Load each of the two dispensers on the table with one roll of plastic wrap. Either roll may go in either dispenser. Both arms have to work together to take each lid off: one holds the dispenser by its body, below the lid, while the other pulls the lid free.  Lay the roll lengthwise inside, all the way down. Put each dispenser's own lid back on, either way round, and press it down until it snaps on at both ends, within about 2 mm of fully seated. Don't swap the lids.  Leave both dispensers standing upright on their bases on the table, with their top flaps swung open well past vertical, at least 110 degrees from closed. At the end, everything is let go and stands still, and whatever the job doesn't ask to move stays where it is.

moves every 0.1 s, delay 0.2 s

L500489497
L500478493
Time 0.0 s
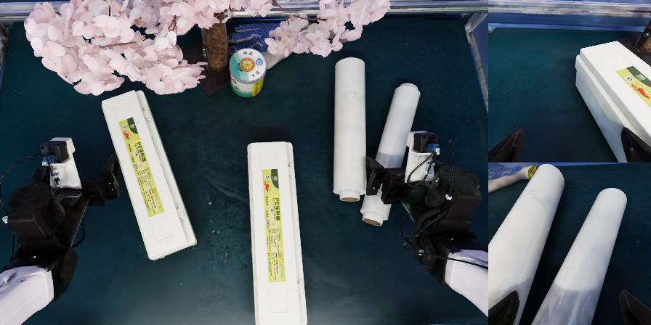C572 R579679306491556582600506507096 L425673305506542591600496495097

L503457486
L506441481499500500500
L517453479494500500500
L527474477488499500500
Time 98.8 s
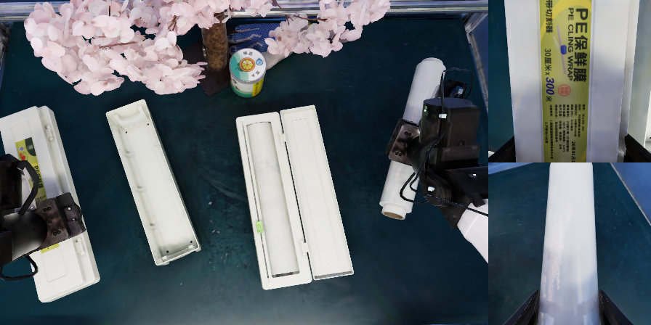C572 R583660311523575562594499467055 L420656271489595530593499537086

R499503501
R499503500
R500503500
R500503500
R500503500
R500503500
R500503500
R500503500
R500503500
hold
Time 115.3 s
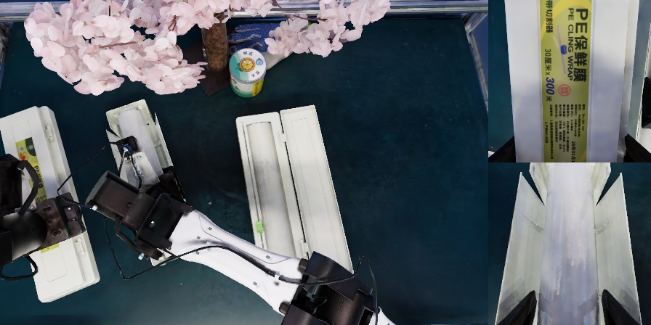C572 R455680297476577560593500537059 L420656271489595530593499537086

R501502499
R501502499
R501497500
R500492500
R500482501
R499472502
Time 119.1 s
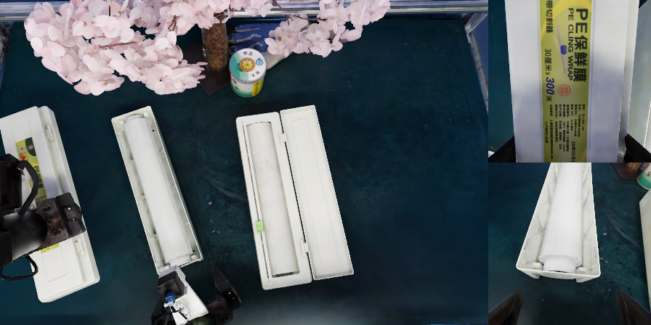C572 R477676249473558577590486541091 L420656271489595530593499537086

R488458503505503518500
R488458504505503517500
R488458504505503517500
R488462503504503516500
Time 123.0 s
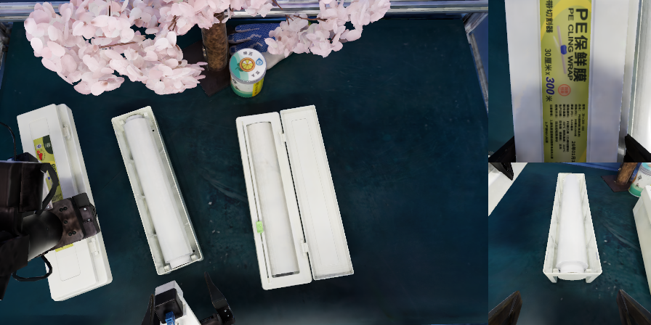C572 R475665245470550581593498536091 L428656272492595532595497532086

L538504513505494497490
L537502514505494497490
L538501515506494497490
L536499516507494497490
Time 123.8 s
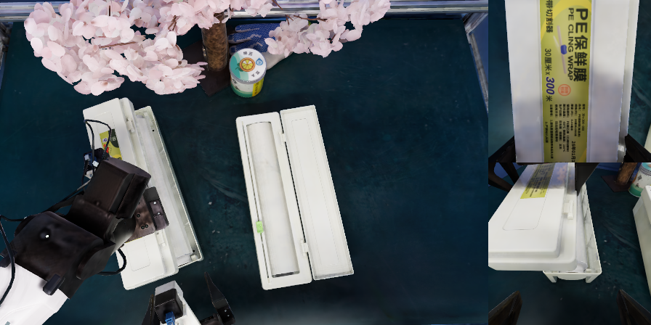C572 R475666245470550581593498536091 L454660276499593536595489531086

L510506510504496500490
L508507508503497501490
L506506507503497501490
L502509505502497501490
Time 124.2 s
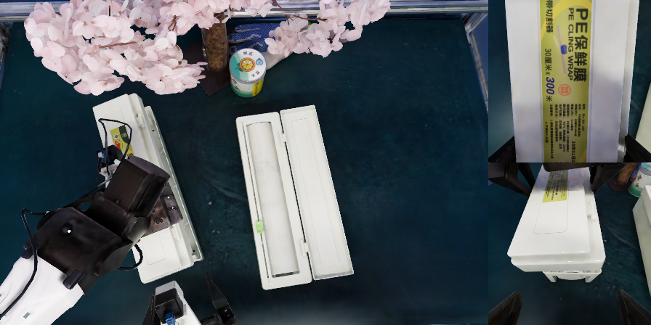C572 R475666245470550581593498536091 L459661278500592539594486532086

L499511504501498502490
L497513503500498502490
L497512502500498503490
L497511502500498502490
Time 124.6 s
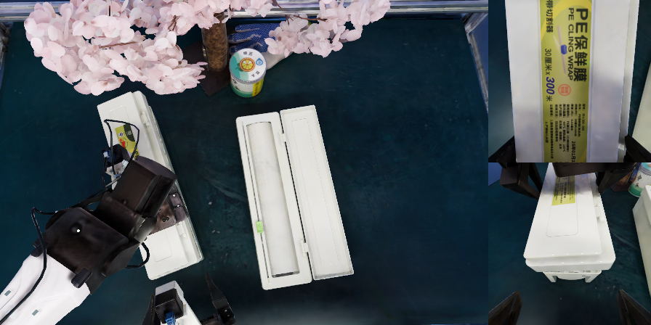C572 R475666245470550581593497536091 L461662279501591540593484533086

L497509501
L497507501
L497506501500499503490
L497506501500499503490
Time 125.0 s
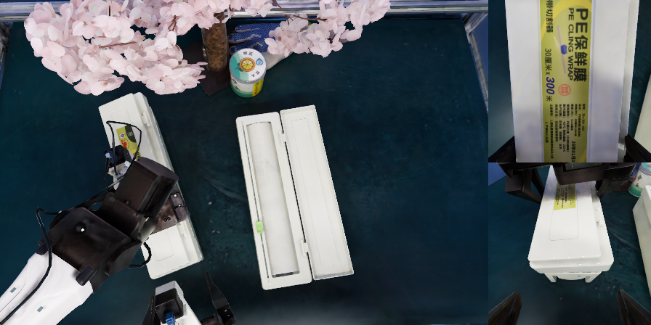C572 R475666245470550581593498536091 L461664280501591540593484533086

L497506501500499503490
L497505500
L497504500
L498501500
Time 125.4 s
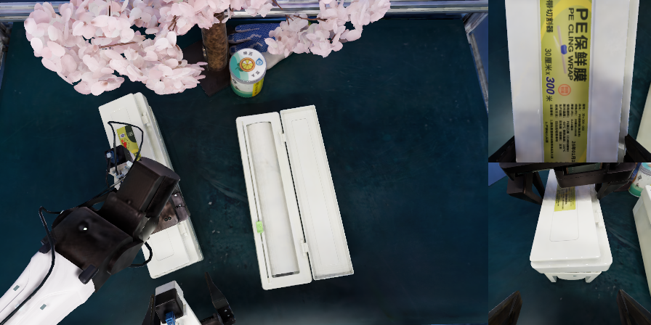C572 R475666245470550581593498536091 L461665280500591540593485534086

hold
hold
hold
hold
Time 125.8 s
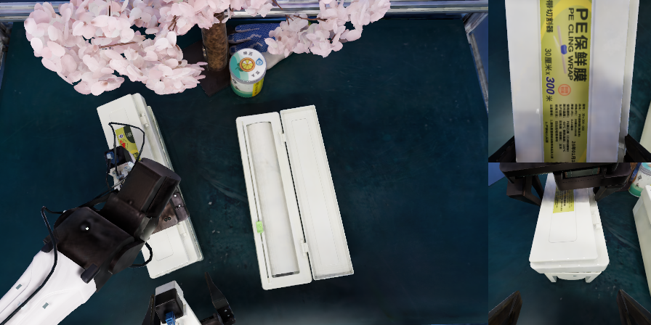C572 R475666245470550581593498536091 L460665280498591541593487534086

L502503500
L503506500499500501490
L503506500
L502505500
L500502500499499500490
hold
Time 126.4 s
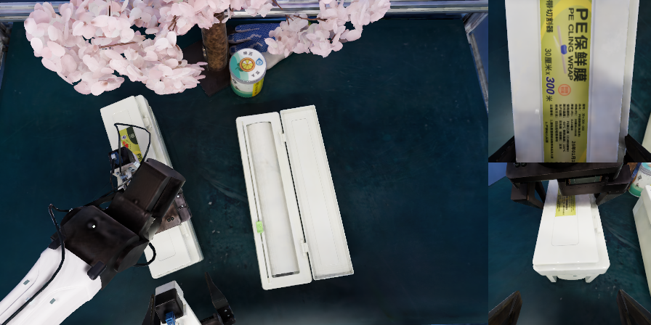C572 R475666245470550581593498536091 L461667280498592540593488534086

hold
hold
hold
hold
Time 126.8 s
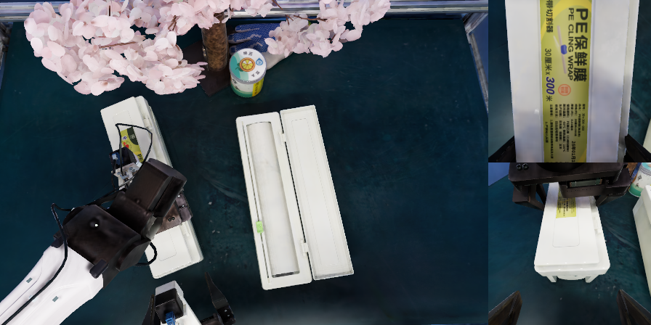C572 R475666245470550581593498536091 L461668280497592539593488535086

L499503500498500501490
L499506501497501502490
L499509500496501503490
L500509500497501502490
L500508499497501502490
L500509498496501502490
L499511497495501503490
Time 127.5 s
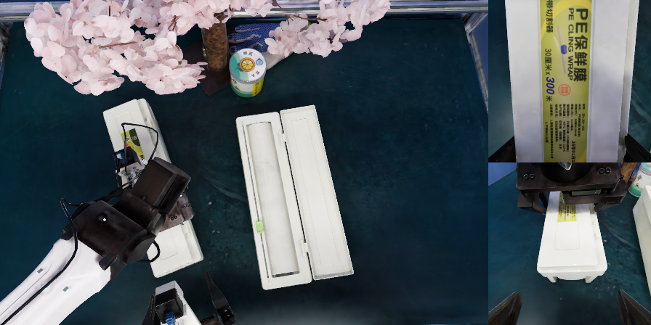C572 R475666245470550581593498536091 L461671280495593537593491535086

L499513496494501503490
L499516491492501502490
L499518486490501500490
L499523480487501499490
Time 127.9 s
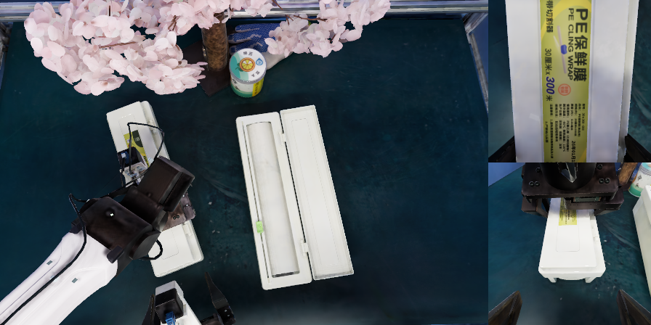C572 R475666245470550581593498536091 L461673281494593535594494535086

L500528476484501498490
L499527476484501498490
L499527476484501498490
L497530473482501501490
L495533470481502504490
L492536467479502507490
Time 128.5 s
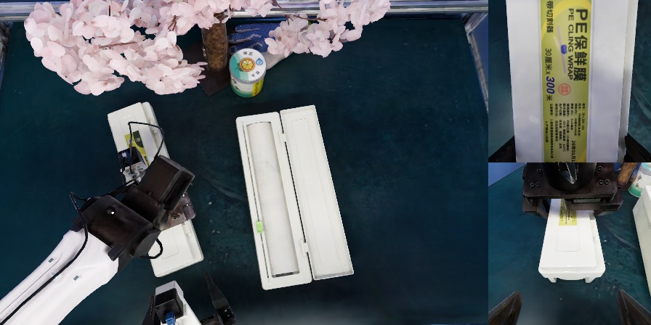C572 R475666245470550581593498536091 L461673281494594534594494534086

L490540464477502509490
L488543461475503510490
L485545458474503511490
L485545458475502509490
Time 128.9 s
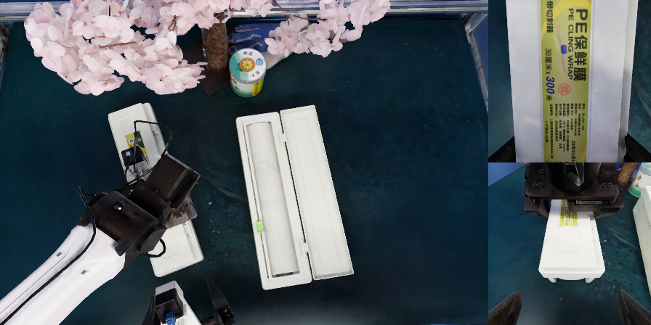C572 R475666245470550581593498536091 L461674281489594532594499535086

L485542459476502508490
L488534466480502506490
L491526474485501504490
L494519481489501503490
L496513488492501502490
L499507495496501500490
L502499502501500499490
L502499502
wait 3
L501500500500500499514
L501500500500500499511
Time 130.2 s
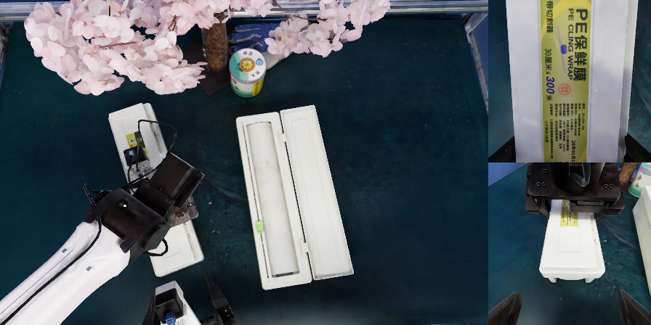C572 R475666245470550581593498536091 L462674281488594532594500535086

L501500500500500499510
hold
hold
L500500498
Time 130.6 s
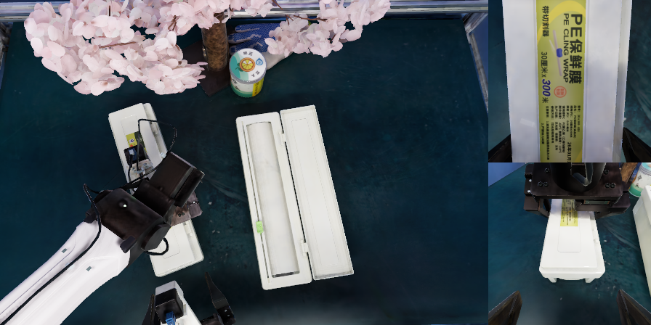C572 R475666245470550581593498536091 L462674281489594533594499535095

L500493498
L500486498
L498472499500500498500
L498460500501500496500
L492464501504500489500
L486473501507500483500
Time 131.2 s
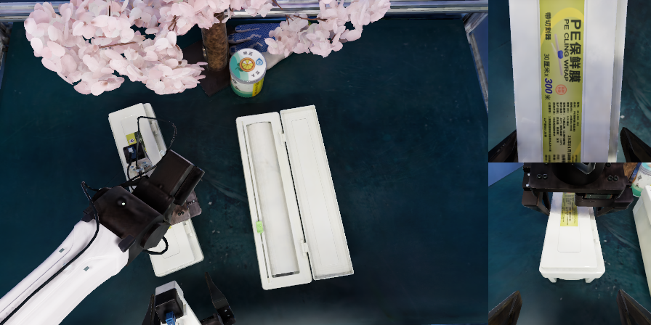C572 R475666245470550581593498536091 L462670282489594533594499535095

R498500505 L482485499508501480500
R496501510 L486493500508503478500
R493501519 L493493505510505476500
R490502525 L496490509512505475500
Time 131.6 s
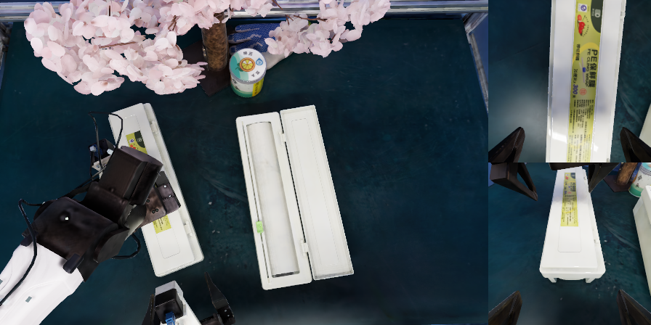C572 R474665245470550581593498536091 L455662281500592539591483539095

R492502521 L503490509511506481500
R489504519 L505488509511506482460
R487506517500498499500 L505488509511506482460
R486507516 L500489508511505483460
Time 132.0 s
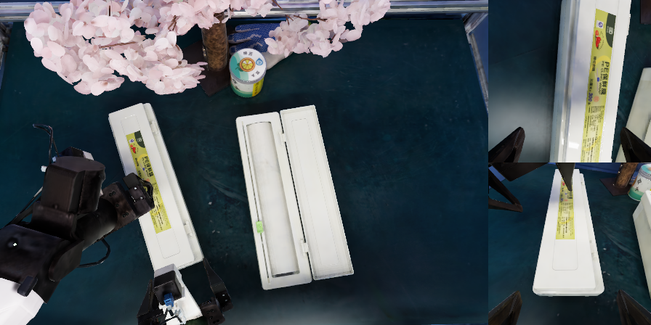C572 R474665251471550582594499535091 L449662282517587546585463539087

R488510513 L499488507511505483460
R489510510 L502487508512506484460
R490510506 L502487507511506485471
R491510505 L503487507511506487487
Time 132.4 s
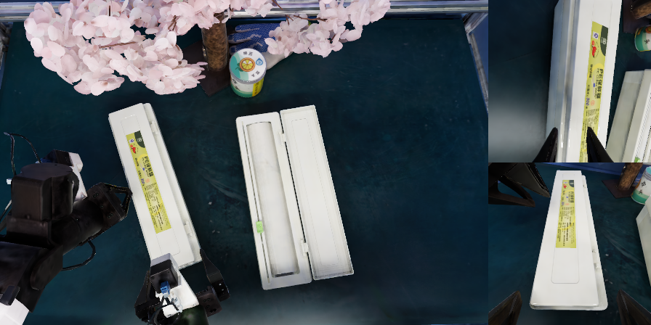C572 R472665255470550581593498536091 L446661283528580552578449537021

R492511504 L504486507511506487500
R493512505 L503486506511506487500
R494511505 L504487505510505490500
R495511505 L505487504509505492500
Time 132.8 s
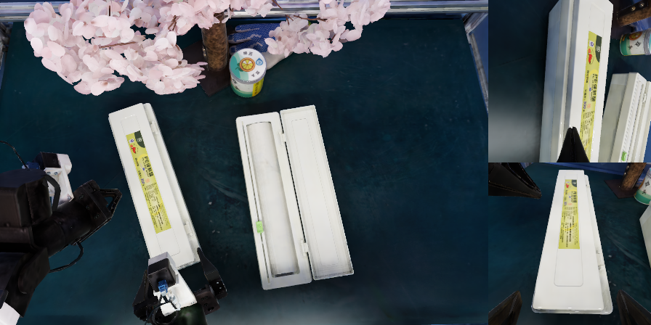C572 R471666255468550581593499537091 L444661284537573557571438534000

R495511505 L506487504509506494500
R496511505 L504489504507505495500
R496511504 L504491503506504496500
R496510504 L505492503506504497500
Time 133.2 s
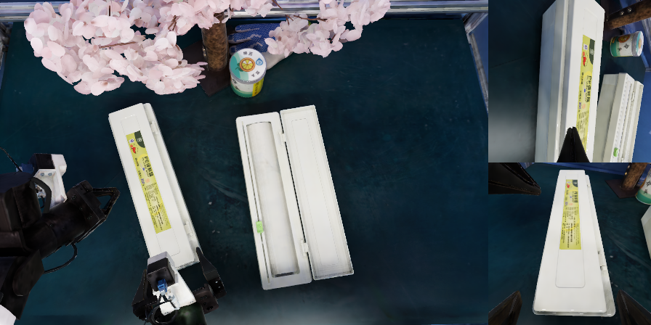C572 R471666255468549581593499537091 L443660284542569559567432531000

R497511504 L505492502506504498500
R497511504 L504493502505504498500
R497508503 L503493502505503499500
R497503502 L502495502503502499500
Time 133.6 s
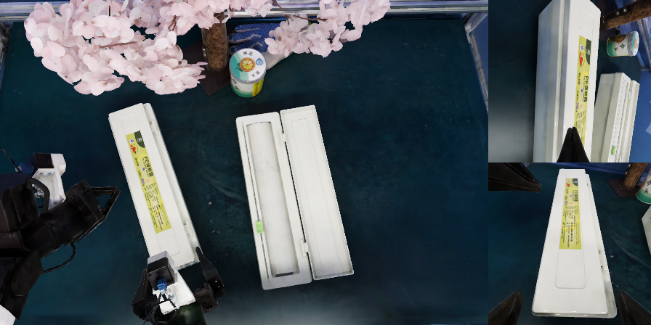C572 R470668255469550581593498537091 L444659284545567560566430529000

R496498501 L502497501
R497498501
hold
hold
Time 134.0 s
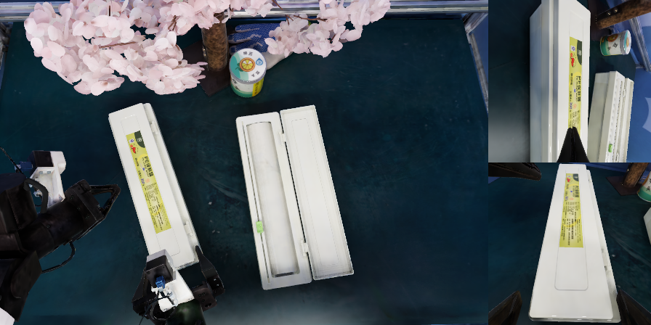C572 R470669256469550581593498537091 L445658285547564561566429525000

hold
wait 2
R501499502500500500474
R502499503500500500474
R502499503500500500486
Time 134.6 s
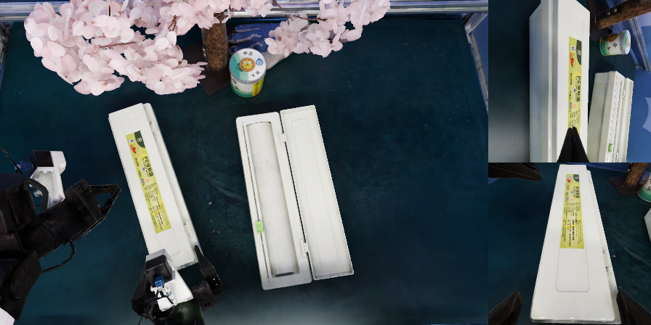C572 R470669256469550581593498537085 L445657285547564561566429525000

R502499502500500500494
R502497502497500508494
R503494502494500515494
R504491502491500522504
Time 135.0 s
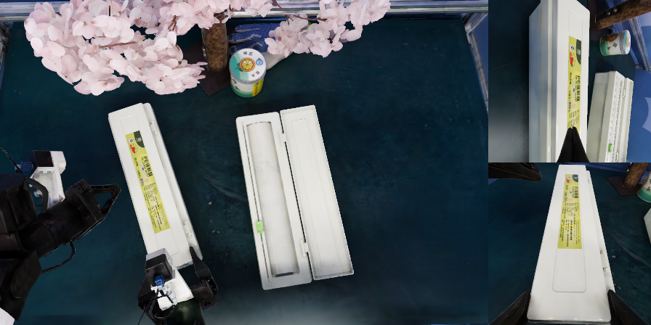C572 R470669257469550581593498537072 L445657285547564561566429525000

R505490501489500526500
R505489501489500528500
R505489501489500528500
R506490501488500528500
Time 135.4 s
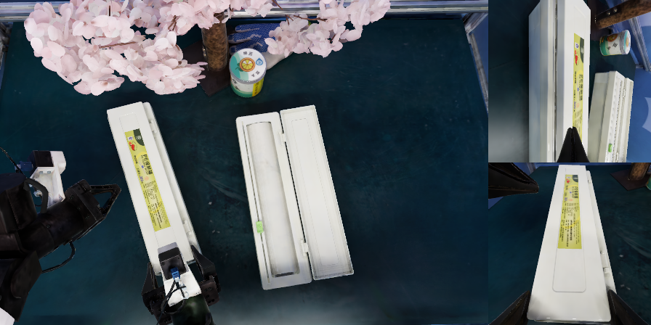C572 R470667257460549577591517537072 L445657285547564561566429525000

R506490502488500528500
R507490502488501528500
R508491502488501529500
R509491502488501529500 L503502501
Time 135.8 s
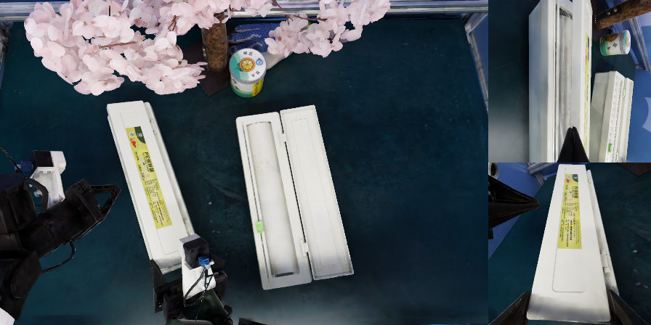C572 R471665258448545573584543534072 L445657285547564561566429525000

R509491502488501529500 L506503503
R507494501490501521500 L511505505
R506496500493501514500 L514507507
R505498499495501508500 L514507508
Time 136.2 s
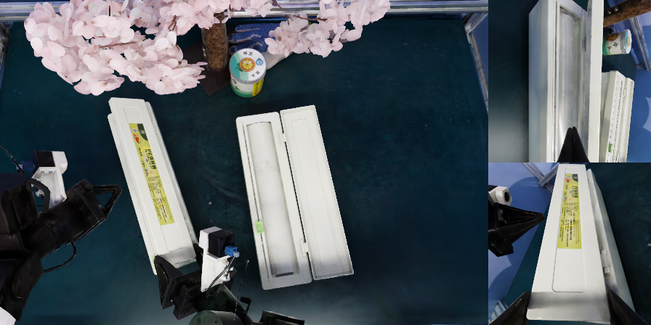C572 R473663258437537569570565529072 L446658285547565560566429525000

R505499499496500505500 L512508508
R505499499497500504500 L509507507
R506499499497500503500 L507507505
R505500499498501502514 L503506504
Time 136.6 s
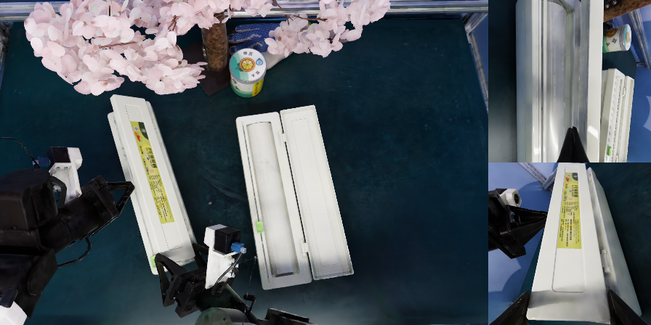C572 R473662259435535568565571526072 L451659287547565560566429524000

R505500499499501501511 L501505503
R510498486500501499506 L501504502
R516496473 L502503501
R517495471502500497500 L503502501
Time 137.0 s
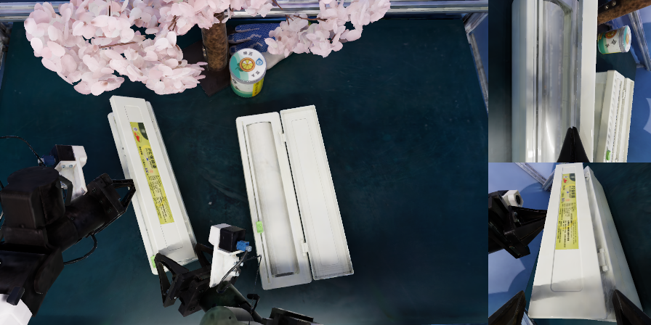C572 R474662259434534567563574524083 L452659288546564561566429525000

R510496476505501490515 L506498502
R505499486508502483515 L509494504
R502503491511503477508 L517489507
R499499493513502475500 L523483511
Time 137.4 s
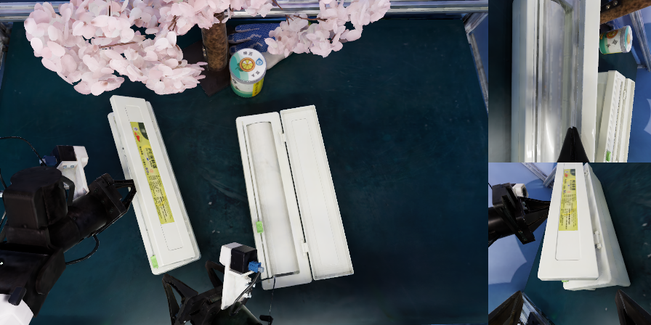C572 R478661250435537566565572525092 L453659288546565561566429525000

R498500495514501473500 L528484513
R499505496515501470500 L530487514
R500510497515501468500 L530495514500497500500
R500510496515501468500 L529499515500496500500
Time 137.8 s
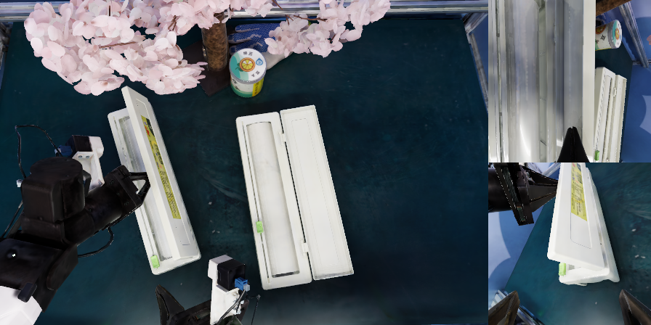C572 R478659247443542570577556530096 L461655290548564560567429523000

R500508496515501468500 L526503515501496500500
R501506496515501468500 L523502517502496499500
R501506496515501468500 L518502516503496499500
R503506496515501468500 L515501515503496499500
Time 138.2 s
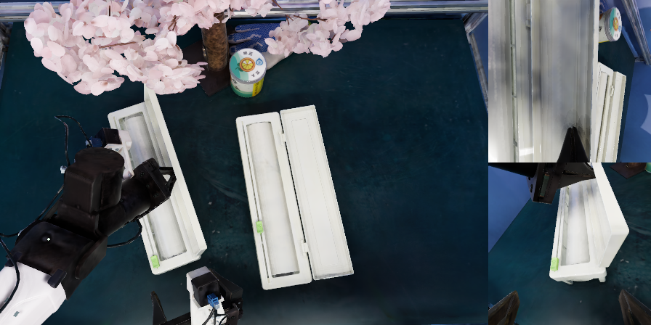C572 R476661246454547575588532534096 L472656292547567558568431524000

R504505497512501475500 L511499513504497499500
R505504499509500482500 L508498511504497499500
R505502501507500488500 L496493504504498499540
R502500501506500492500 L486489498503498499540
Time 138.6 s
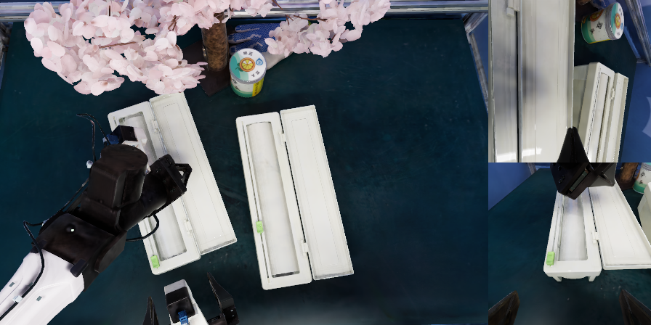C572 R476662244465549580593508536096 L476659295546567558568431525000

R500499500505500494500 L475485490502498499540
R499499500505500495500 L468485483502499499540
R498500499504500496500 L469491479500501500540
R498500499503499497500 L476499479498503501532
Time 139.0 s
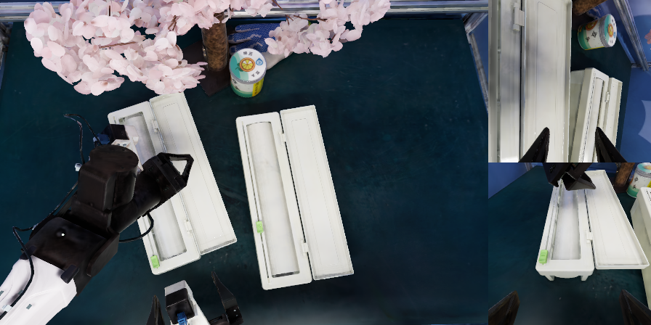C572 R477662245468549581593502536096 L472654295545564562566429525055

L487505484497503501516
L490506485497503501507
L490506486497503501500
L488503487498502501500
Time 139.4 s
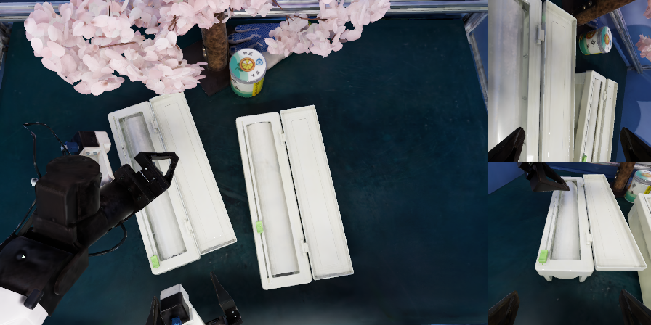C572 R477662244469547583593497536096 L465650291545563564565428525096

L489502488
L491503489
L493505490498502500500
L493505490
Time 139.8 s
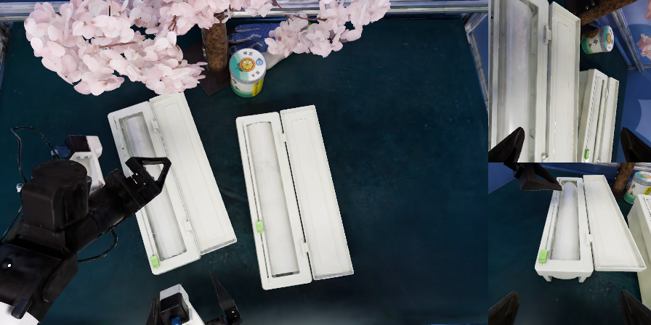C572 R477662244469547583593497536096 L462649289545563563565429525096

L493505490
L494504491
L496505492
L498506493
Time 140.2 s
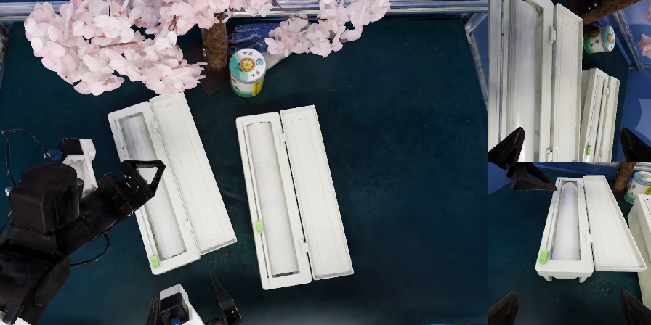C572 R477662244469547583593497536096 L460649287545564563565429525096

L499506494
L499506495
L499505496
L499505496
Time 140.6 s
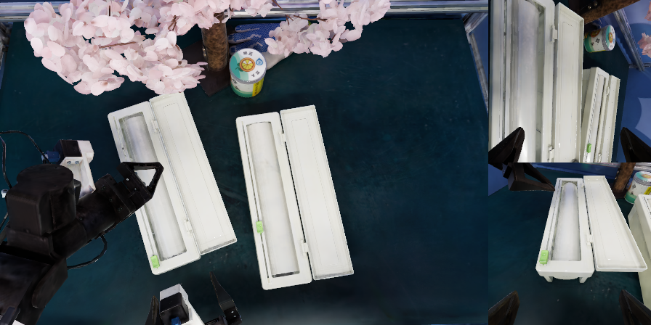C572 R477662244469547583593498536096 L459649286545564562566429525096

L499504497
L499502498
hold
hold
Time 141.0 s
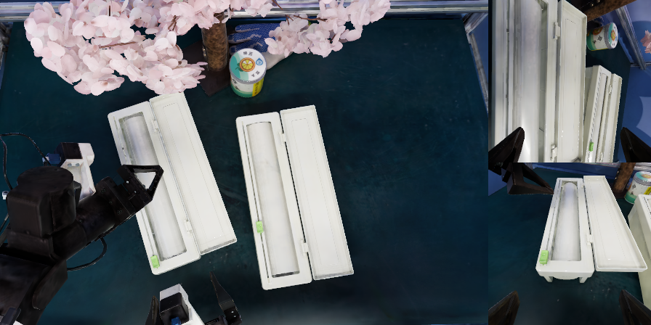C572 R477662244469547583593498536096 L459650286546564561566429525096

hold
hold
hold
hold
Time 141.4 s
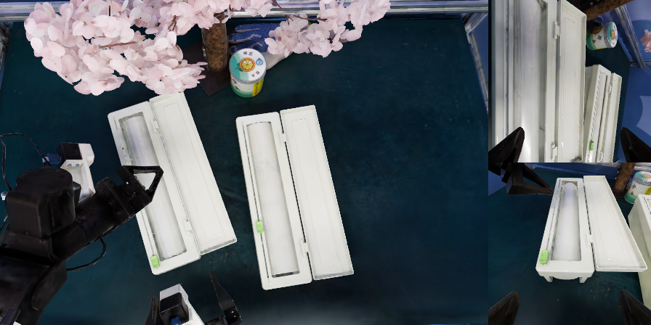C572 R477662244469547583593498536096 L459650285546564561566429525096

hold
hold
hold
hold
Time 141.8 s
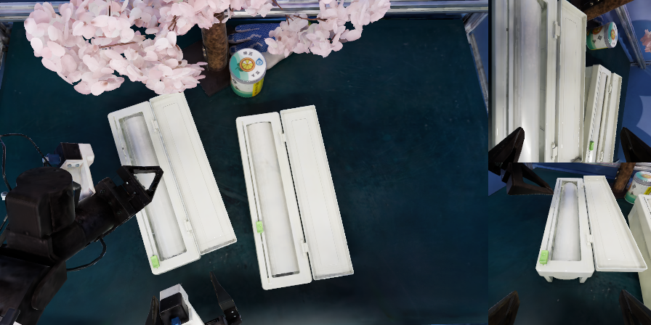C572 R477662244469547583593498536096 L459650285546564561566429525096

hold
hold
hold
hold
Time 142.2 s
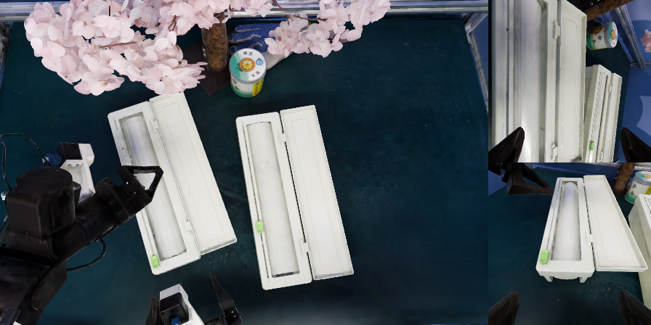C572 R477662244469547583593498536096 L459650285546564561566429525096

done
